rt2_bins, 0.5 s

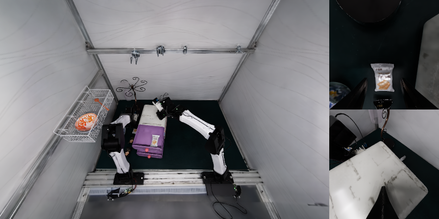R 403 107 240, 51 53 -68, 72 -70 0, 0. L 400 320 42, 27 -3 -96, -15 -99 -1, 66. Camera -111 63 903, 64 -1 -77, -1 -100 0

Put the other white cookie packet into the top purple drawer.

0 128 128 128 128 128 128 255 128 127 128 128 128 127 65
